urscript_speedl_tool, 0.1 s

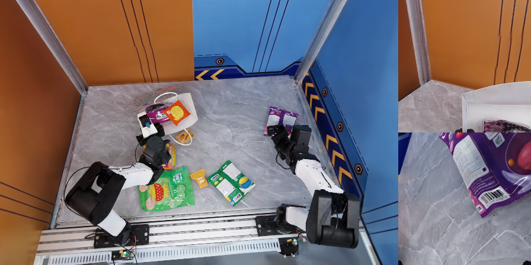R 316 854 483, -14 64 75, 53 69 -50, 91. L -221 738 496, -49 -5 87, 87 0 49, 3. Camera 954, 0 86 51, 100 1 0

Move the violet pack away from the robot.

speedl(in_tool([0.002, 0.037, -0.025, -0.08, 0.30, 0.64]), a=5) # right
rq_move(15) # right
speedl(in_tool([0.000, 0.000, 0.000, 0.00, 0.00, 0.00]), a=5) # left
rq_move(255) # left
